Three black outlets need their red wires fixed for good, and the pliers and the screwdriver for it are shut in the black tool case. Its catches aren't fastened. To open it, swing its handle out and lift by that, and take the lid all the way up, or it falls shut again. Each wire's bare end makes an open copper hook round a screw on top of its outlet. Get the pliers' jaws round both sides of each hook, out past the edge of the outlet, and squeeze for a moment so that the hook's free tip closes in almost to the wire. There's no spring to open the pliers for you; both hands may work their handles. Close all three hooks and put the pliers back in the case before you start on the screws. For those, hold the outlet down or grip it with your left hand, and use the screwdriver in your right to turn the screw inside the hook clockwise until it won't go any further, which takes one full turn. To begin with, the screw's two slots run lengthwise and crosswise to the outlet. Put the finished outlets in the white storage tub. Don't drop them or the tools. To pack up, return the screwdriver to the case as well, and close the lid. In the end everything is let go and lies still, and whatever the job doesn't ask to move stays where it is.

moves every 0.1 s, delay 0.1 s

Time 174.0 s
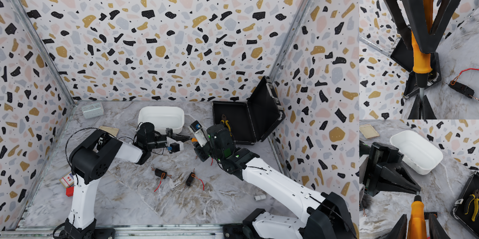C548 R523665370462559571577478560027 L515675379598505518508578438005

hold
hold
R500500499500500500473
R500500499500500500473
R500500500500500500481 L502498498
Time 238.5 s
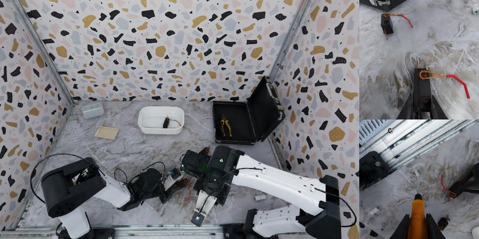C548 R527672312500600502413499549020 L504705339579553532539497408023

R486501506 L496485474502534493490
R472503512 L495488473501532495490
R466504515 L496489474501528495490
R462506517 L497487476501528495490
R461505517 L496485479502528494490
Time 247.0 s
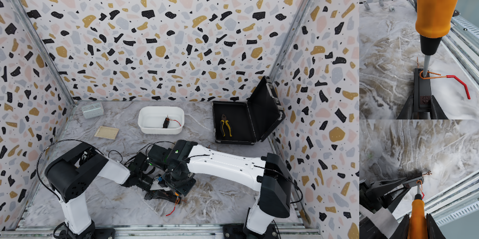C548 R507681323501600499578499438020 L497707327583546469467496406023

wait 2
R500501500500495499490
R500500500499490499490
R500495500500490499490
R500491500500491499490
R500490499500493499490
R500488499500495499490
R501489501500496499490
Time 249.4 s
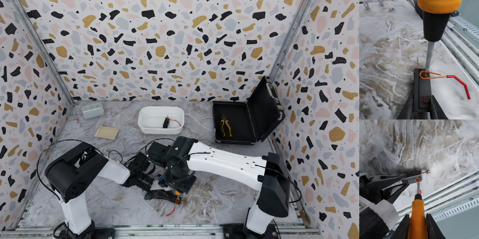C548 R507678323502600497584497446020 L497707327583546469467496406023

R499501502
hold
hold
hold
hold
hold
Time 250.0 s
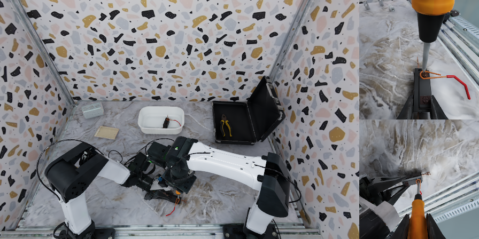C548 R507678323502600498584497446020 L497707327583546469467496406023

hold
hold
hold
R500500500499485500490
R500500500499469500490
R500500500499456500490
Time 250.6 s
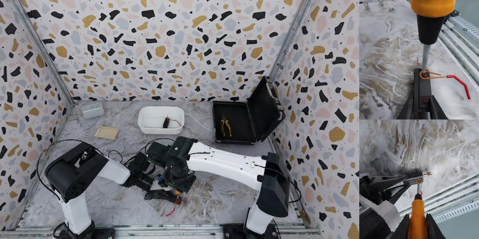C548 R507679324502600499589497454020 L497707327583546469467496406023

R499500499499449500490
R499499499499446501490
R498499499499445501490
R498499499500444501490
R498499499499443501490
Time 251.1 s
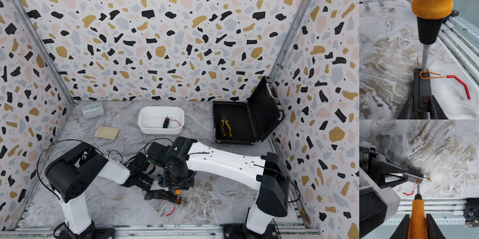C548 R506679325503600499599497513020 L497707327583546469467496406023

R498499499499443501490
R498499499499443501490
R497499499500442501490
R497499499500442501490
R497499499499442501490
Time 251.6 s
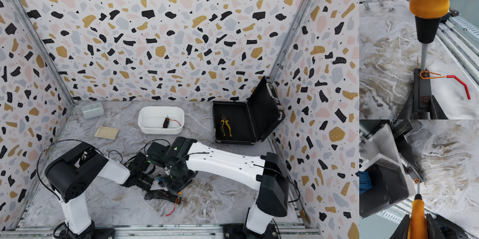C548 R505679326503600501570497572020 L497707327583546469467496406023

R497499498499443501490
R497499498499443501490
R497498498499443501490
R497498497499442501490
R497498497499442501490
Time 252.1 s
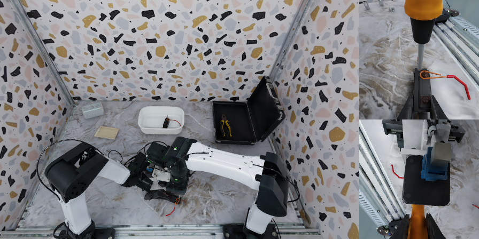C548 R504679326503600502511497599020 L497707327583546469467496406023

R496498496499442501490
R496498495498442502490
R497498495498442502490
R497498495498442502490
R497498494498442501490
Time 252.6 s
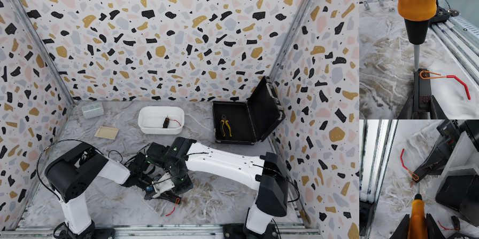C548 R502679325502600504447498584020 L497707327583546469467496406023

R498498494498442501490
R498499493498457501490
R498500492498472501490
R498501492498485502490
R498501492498491501490
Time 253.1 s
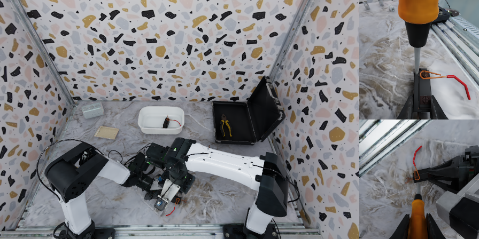C548 R501679324501600504414499552020 L497707327583546469467496406023

R500501493498495501490
R500500493498496501490
R501500493498497501490
R501500493497497501490
R501499494498498501490
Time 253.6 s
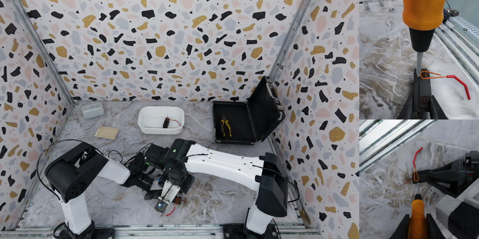C548 R501680323501600504413499549020 L497707327583546469467496406023

R500498495
R500498495
R500497496
R499497498
R499498498
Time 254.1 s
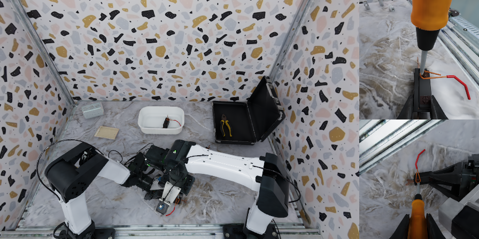C548 R501680322500600503412498548020 L497707327583546469467496406023

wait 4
R501501501
R501502501
R501504501
R500505501
R500504501
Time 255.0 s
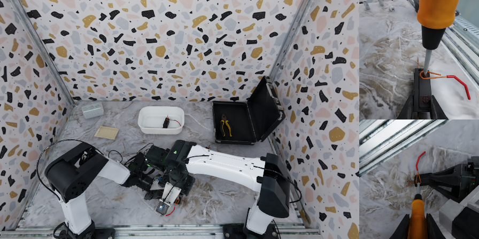C548 R502680322500600502412499548020 L497707327583546469467496406023

R499504501
R499503501
R499502501
hold
hold
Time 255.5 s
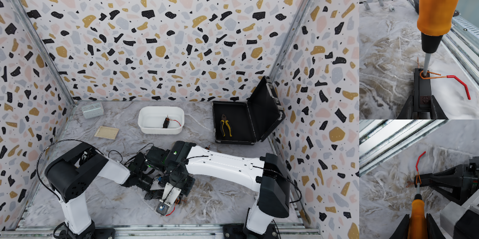C548 R501681322500600502412499548020 L497707327583546469467496406023

hold
R499501501500516500490
R499501501500531500490
R499501502500544500490
R499501502500551500490
R499501502500555500490
R499501502499556500490
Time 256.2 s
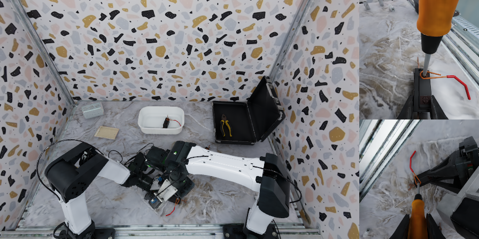C548 R501681323500600503441498581020 L497707327583546469467496406023

R500501502499557500490
R500501502499558500490
R500501502499558500490
R500501502499558500490
R500501502499558500490
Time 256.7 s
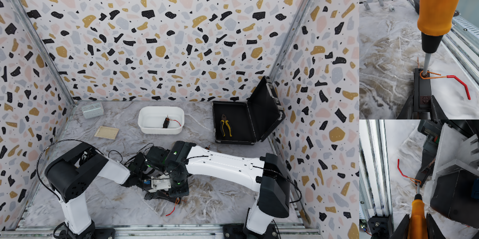C548 R502681324502600503503497600020 L497707327583546469467496406023

R500502502499559500490
R500502502499559500490
R500502502499559500490
R501502503499559500490
R501502503499559500490
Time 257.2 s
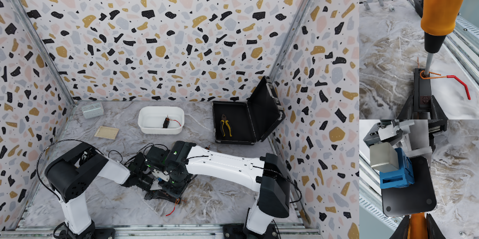C548 R504681324502600502564497577020 L497707327583546469467496406023

R501502503499559499490
R502502502499559499490
R502502502499559499490
R502502502499558499490
R502502501499558499490
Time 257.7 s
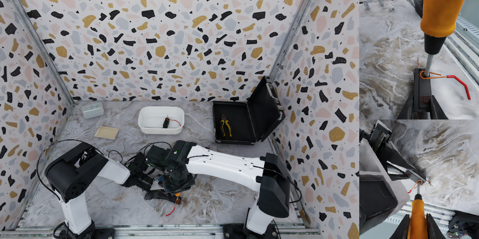C548 R505681324502600500598498519020 L497707327583546469467496406023

R502502501499558499490
R503502500499559499490
R503502500499559499490
R503502500499559499490
R503502500499559500490
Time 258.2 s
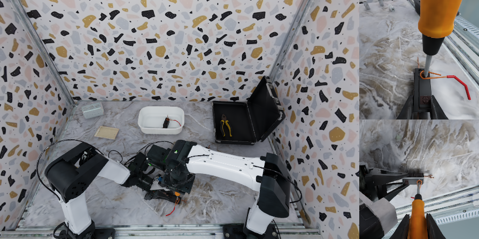C548 R506681323502600499589498454020 L497707327583546469467496406023

R502502500499543500490
R502502500499528499490
R501502500499515499490
R501502500499509499490
R501502500499505499490
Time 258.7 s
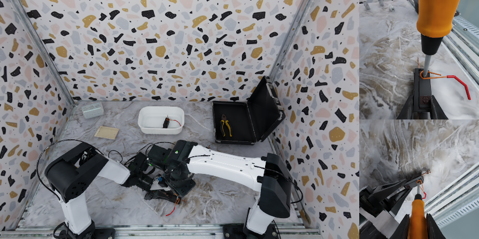C548 R507681322501600499568499426020 L497707327583546469467496406023

R501502500499504499490
R501502500
R501502500
R501502499
R501502499
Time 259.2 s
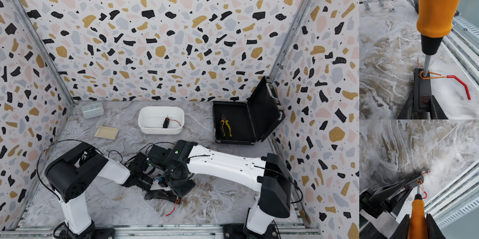C548 R507681322501600499565499424020 L497707327583546469467496406023

R501502499
R501502499
R501502499
R501501499499493499490
R500500499499487499490
R500496499499488499490
R500492499499491499490
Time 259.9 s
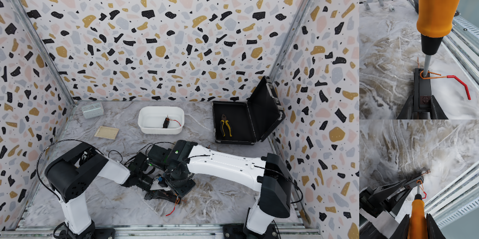C548 R507681322501600499569499428020 L497707327583546469467496406023

R501491499499494499490
R501489499499496500490
R502490501500497500490
R502491502
R501493502
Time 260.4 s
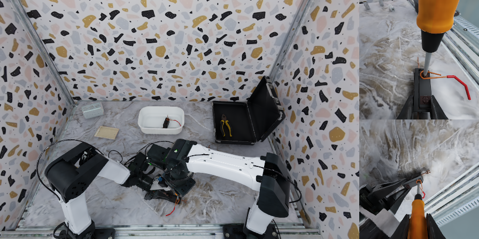C548 R507680322502600498571498430020 L497707327583546469467496406023

R501493502
R501493502
R501493502
R501493502
R500495503
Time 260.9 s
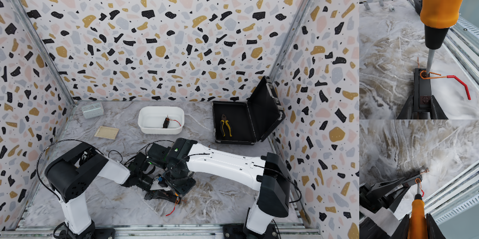C548 R507679322502600496572496431020 L497707327583546469467496406023

R500497504
R500498504
R500499504
R500499504
R500499504
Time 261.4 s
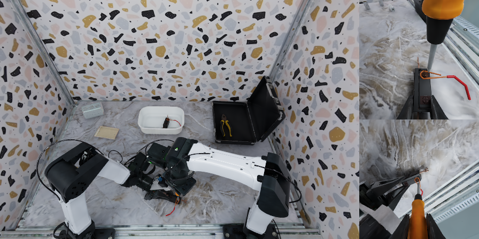C548 R507679322502600496573496432020 L497707327583546469467496406023

R499499503
R499499503
R499499502
hold
hold
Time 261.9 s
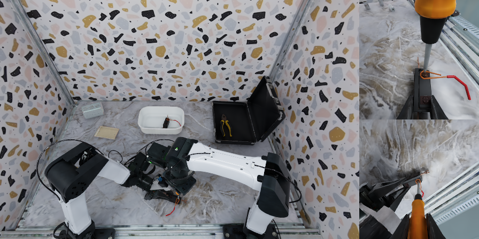C548 R507679323502600498573497432020 L497707327583546469467496406023

hold
R509493495
R520487490
R533485484 L496492505499498501490
R544488479 L492484510499496501490
R546494479498500496490 L489479513499495501490
R546498479497500496490 L491471519499493501490
R546499479497500496490 L494466522499492501490
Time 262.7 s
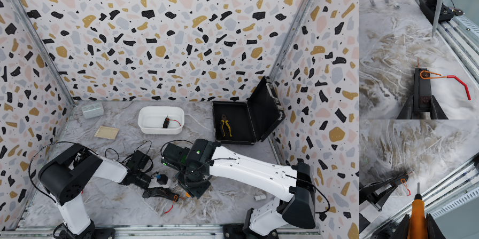C548 R519672317497600500573502431020 L494704331583549474473494404023

R548500477497500496490 L495464524498490501490
R536500481497499496490 L496472517497492500490
R523503487497499495490 L496472519495490501490
R511506493497499495490 L497469523494488502490
R507508495497499495490 L497461530495485502490
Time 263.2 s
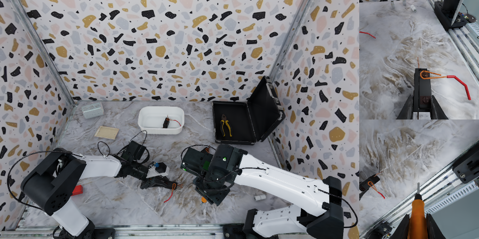C548 R530670312497600501573503431020 L492696339584553484486493401023

R506508495497499495490 L497455534496484501490
R506508495497500495490 L496456533496483502490
R505506496497500496490 L495459532495483502490
R503504498 L494461532494482503490
R501501498 L494461533494482503490
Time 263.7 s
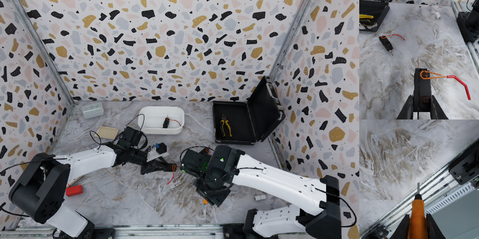C548 R532671312501600499573499431020 L491682353582557501507491401023

L494462532495482503490
L493464535496481503490
L492467537496479503490
L492473533496482502490
L491481537496480503490
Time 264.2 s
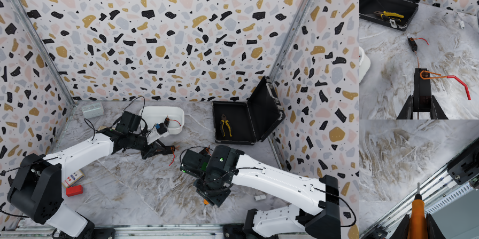C548 R532671312501600498573498431020 L489670366577562518531489406023

L490489541494479504490
L492495534495482503490
L491497537496481503490
L490498540496479503490
L493495537498483502490
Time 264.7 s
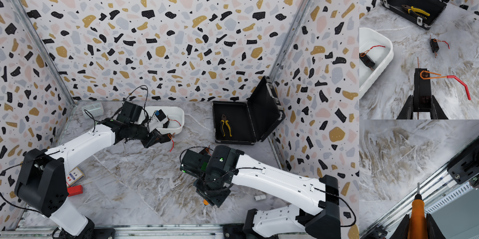C548 R532672311501600498573498431020 L486670379566569531553488416023

L492496541498481502490
L490497543498479503490
L492495537499482502490
L490497540499481502490
L488497542498479503490
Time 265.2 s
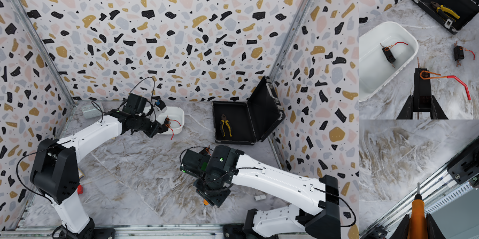C548 R532672311501600498573498431020 L483671391553574542571490430023

L491496538499482502490
L489498540498480503490
L487499541498479503490
L490498536499482502490
L489499535498482502490
